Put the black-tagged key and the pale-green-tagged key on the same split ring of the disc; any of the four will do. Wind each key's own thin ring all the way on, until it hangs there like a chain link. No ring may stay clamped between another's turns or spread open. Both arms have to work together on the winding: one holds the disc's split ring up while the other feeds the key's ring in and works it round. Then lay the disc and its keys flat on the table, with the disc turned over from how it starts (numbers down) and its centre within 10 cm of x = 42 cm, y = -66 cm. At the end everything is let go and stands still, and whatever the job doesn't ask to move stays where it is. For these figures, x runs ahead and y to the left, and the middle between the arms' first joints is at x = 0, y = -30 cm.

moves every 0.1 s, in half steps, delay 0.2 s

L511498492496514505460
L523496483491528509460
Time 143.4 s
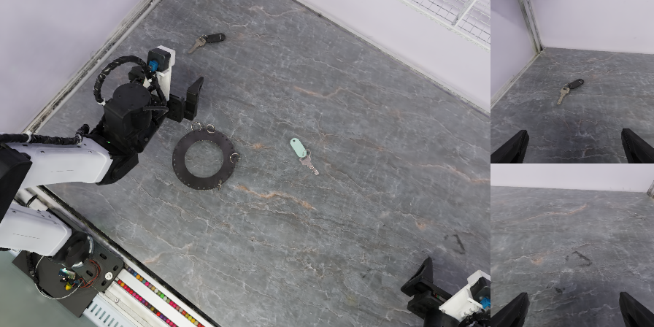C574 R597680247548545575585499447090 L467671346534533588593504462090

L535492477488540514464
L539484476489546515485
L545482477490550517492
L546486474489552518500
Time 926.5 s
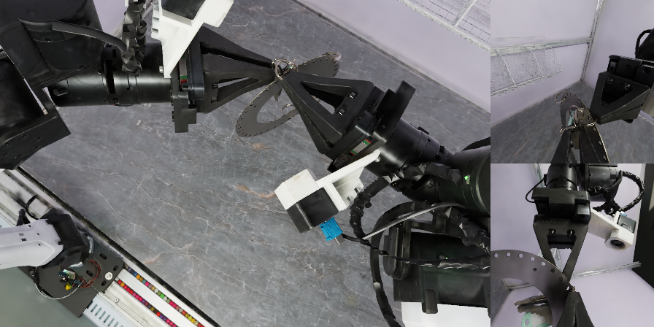C574 R512582293418488556518402506002 L507585297598516512514486402007

L503496498
L502496499
L502496499
L500494500
L500494500
L500494500
L500494500
L499492498
L499494498
L499494498
hold
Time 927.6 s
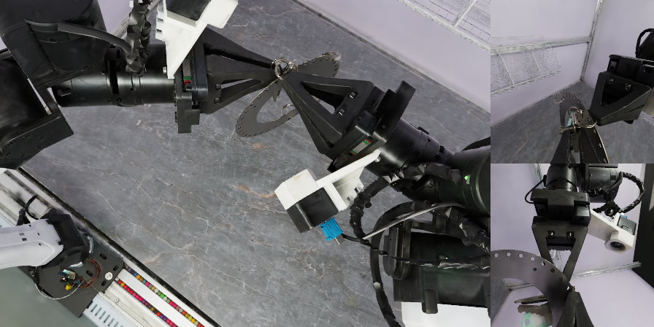C574 R512582293418488556518402506002 L508585296598516512514486402007

hold
hold
hold
hold
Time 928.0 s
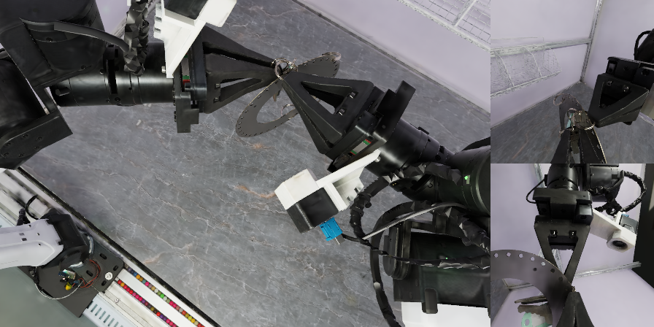C574 R512582293418488556518402506002 L508584296598516511514486402007

L498502501501500502492
L500502500501500502492
hold
hold
hold
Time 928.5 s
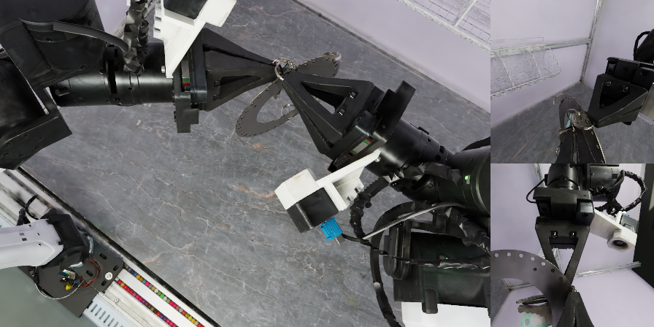C574 R512582293418488556518402506002 L508584296598516511514486402002

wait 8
L500502500502502489499
L501502502503502478499
L501502502506502468499
L499496498506504461499
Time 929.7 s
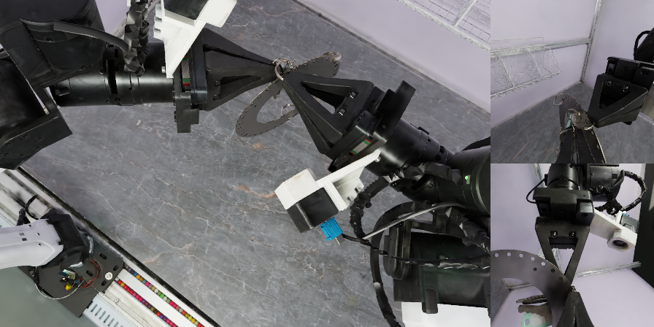C574 R512582293418488556518402506002 L508584296598514512513487402002

R500496500 L499492496505504459499
R500494500 L499492496505506459499
R500494500 L498490497505506459499
R500494500 L498490497505506456499
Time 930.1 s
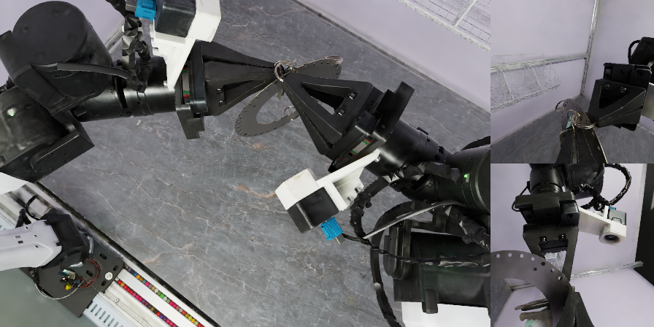C574 R512583293418489556518402507002 L509585296599500512512490401002

R500494500 L496490495505506456499
R500494500 L495490496505506456499
R500494500 L495490496504506468499
R500496500 L493492498502504479499
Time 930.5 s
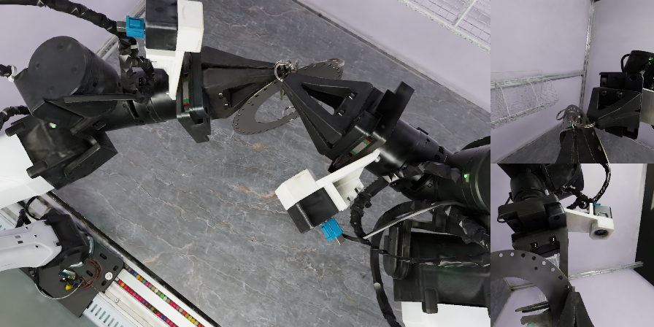C574 R512583293418489555518402507002 L510585296597478510508492401002

R502496499 L492494499499504488499
L492498499497502492499
L493502498496502495499
L495504496
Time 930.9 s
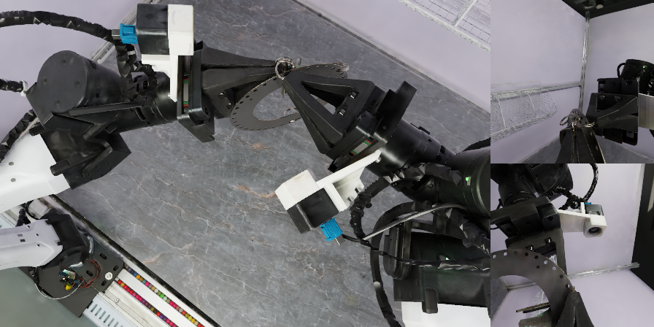C574 R512582293418488555517402504002 L510584296595469508506493400002

L494504499
R501504502 L496504498
R501504502 L498502497
hold
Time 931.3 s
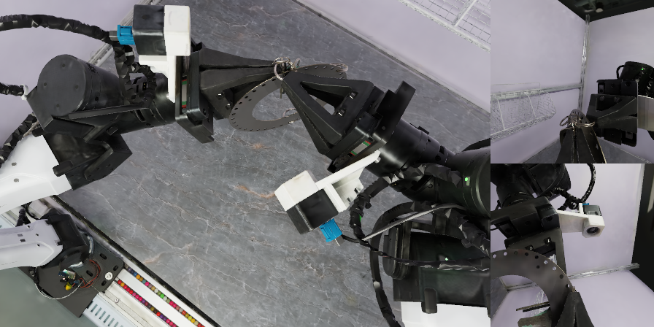C574 R511582293417488555517402504001 L509584296594467508505492400002

hold
hold
L499500498501502492499
L500500500501506482499
L500498500503508473499
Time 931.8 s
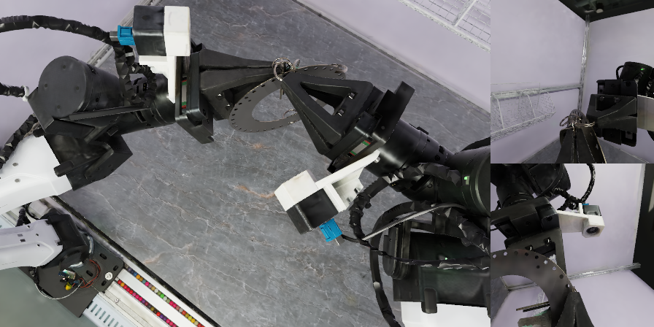C574 R511582293417488555517402505001 L509584296594467508505491401002

R504498502 L502494499505510469499
R503496500 L500492500504510468499
R503496500 L499492498502510466499
L498492497502510466499
